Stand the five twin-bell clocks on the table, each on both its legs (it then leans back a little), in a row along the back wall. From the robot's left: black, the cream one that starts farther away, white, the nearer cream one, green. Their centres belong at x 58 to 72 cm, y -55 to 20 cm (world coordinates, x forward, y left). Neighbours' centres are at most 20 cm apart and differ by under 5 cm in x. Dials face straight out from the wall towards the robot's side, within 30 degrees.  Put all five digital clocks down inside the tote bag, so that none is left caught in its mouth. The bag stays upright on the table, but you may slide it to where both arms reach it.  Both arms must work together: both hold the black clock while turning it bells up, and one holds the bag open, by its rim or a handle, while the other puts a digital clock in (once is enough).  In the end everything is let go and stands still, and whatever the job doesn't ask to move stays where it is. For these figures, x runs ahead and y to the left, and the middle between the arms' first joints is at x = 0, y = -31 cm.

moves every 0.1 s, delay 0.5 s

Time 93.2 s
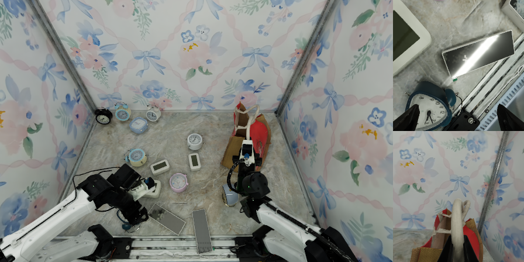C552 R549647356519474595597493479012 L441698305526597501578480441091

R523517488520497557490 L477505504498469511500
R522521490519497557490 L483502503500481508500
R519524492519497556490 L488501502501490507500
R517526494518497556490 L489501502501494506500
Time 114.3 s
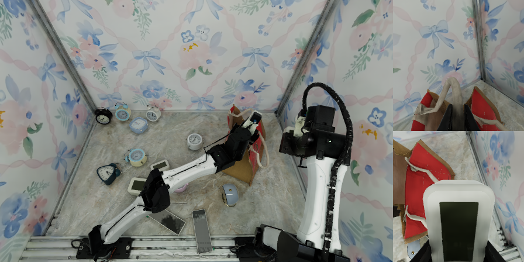C552 R582642345514583554597500474052 L555650385543502590588522458012

hold
hold
hold
L492493503498498488490
L484486505497496477490
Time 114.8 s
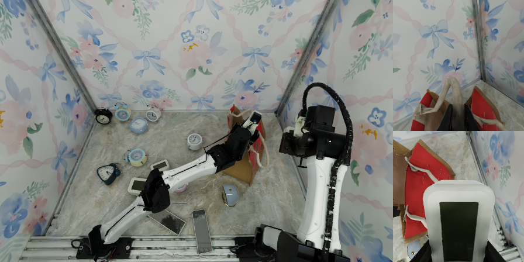C552 R582642345514583554597500474052 L555651385543503590588522458012

L474477508495492466490
L464457510496488458490
L457448511497485453490
L450448512497483451490
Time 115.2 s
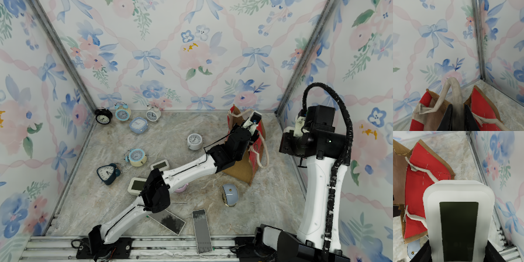C552 R582642345514583554597500474052 L555652386543502590588520458012

L445451511498482451490
L443454508499481451490
L442457504500481451490
L443461501501481451490
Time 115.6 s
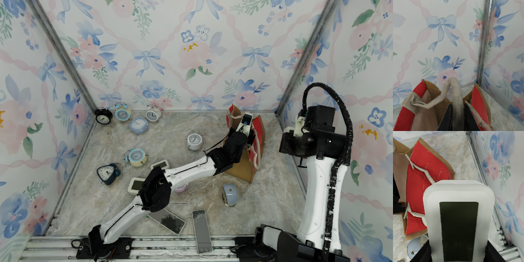C552 R582642345514583554597500474052 L551655388537496593592491463012

L443465498503481452490
L443469496504481452490
L445473493505481453490
L446477491505480454490
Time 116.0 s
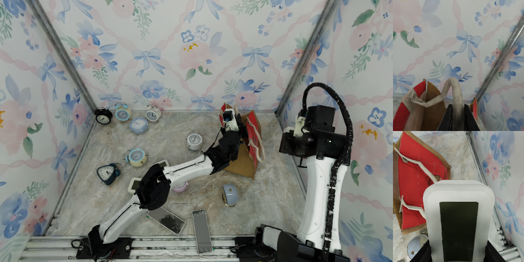C552 R582642345514583554597500474052 L539650393518487598585452478012

L452480489505481460490
L458487489504481467490
L472491491502486478490
L484496494500491488490
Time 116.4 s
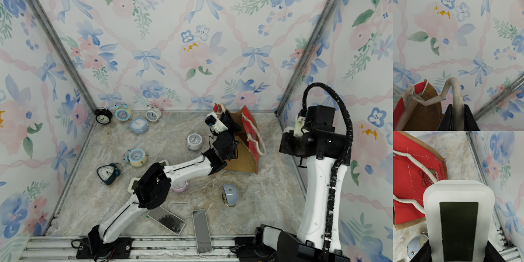C552 R582642345514583554597500474052 L526649393493482598560421490012

L493500496498495497490
L497498497497497501490
L499494497498498502490
L500494498497499503490
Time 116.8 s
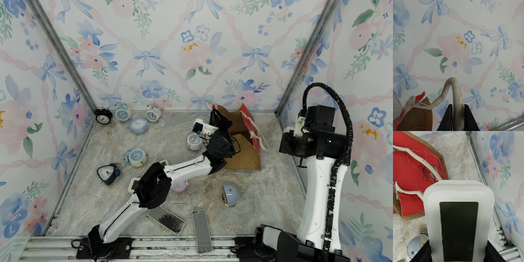C552 R582642345514583554597500474052 L514643391470482594528405490012

L500494498498499502490
L501496499498500502490
L501495498
L501495498
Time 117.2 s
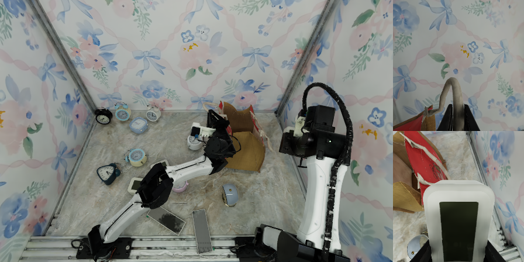C552 R582642345514583554597500474052 L512645391466483593524403491012

L500495499
L499495499
L499495499
L499495499
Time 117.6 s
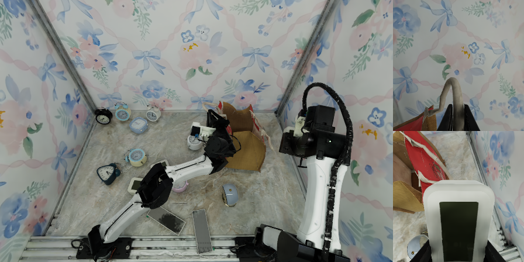C552 R582642345514583554597500474052 L511645391465484592525404493012

L499495499
L499495499
L499496499
L499496499
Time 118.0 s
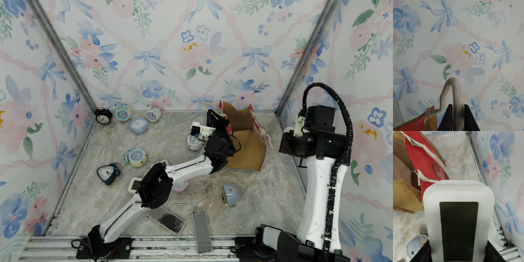C552 R582642345514583554597500474052 L511645391465485592527404494012

L499496499
L499497499
L499497499
L499498499
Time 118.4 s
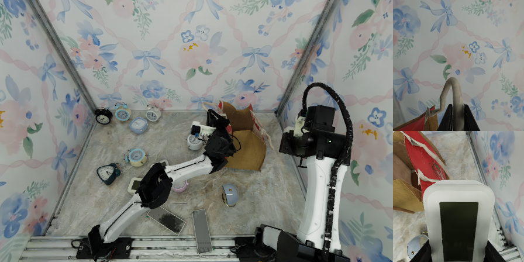C552 R582642345514583554597500474052 L511645391465485593527404495012

L499498499
hold
hold
hold
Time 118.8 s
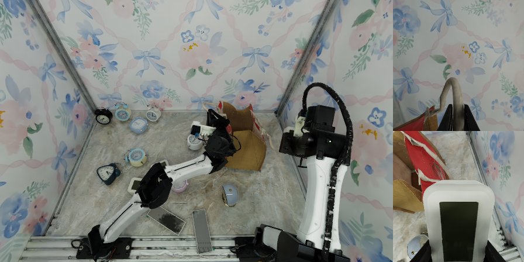C552 R582642345514583554597500474052 L511644391465485593527404494012

hold
hold
hold
R490496515500498500490
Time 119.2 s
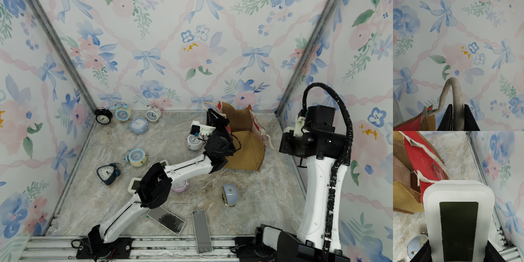C552 R582642345514583554597500474052 L511644391465485592526404494012

R480493530499496501490
R466489551499493501490
R460485563499494501490
R457491567499494501490
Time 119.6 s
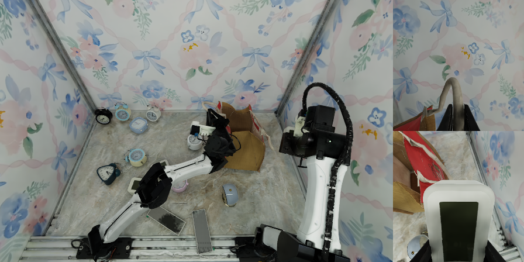C552 R582642345514583554597500474052 L511644391465485592526404494012

R457499566499495502490
R459512561497495502490
R460519559497495501490
R468529547494496501490
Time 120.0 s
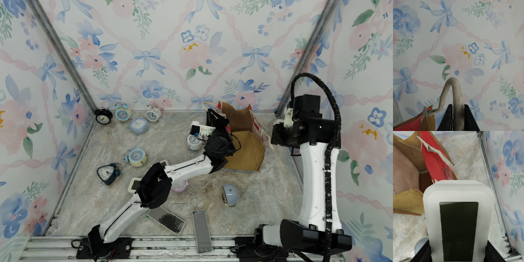C552 R571641359507585552599501484052 L511644391465485592526404494012

R475537535492497500490
R487548516487499500490
R494553505484500500490
R497558499483500500490
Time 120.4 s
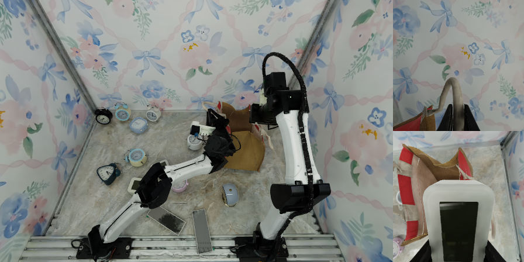C552 R556644382500586551600503494052 L511644391465485592526404494012

R498564499482500501490
R499567500485500501490
R500566502488500501490
R502564506492500501490
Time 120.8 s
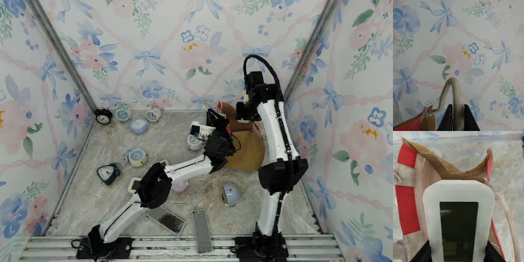C552 R550658390500592539600502496052 L511644391465485592526404494012

R504564509495500501490 L497502502
R505568514494501501490 L493501505
R504579514491499501490 L495502504
R502576516491498502490 L503505500
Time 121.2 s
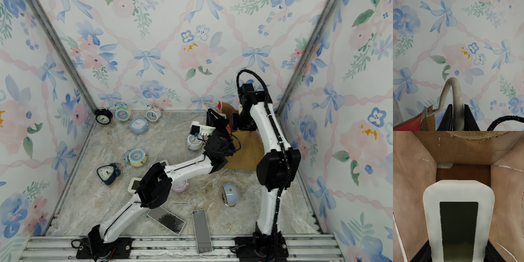C552 R550679388501598521600500497052 L512643390466484593526404493012

R501569515492498502490 L508504496
R501548511497499501490 L508503496
R502530509 L506503498
R501515506 L503503501
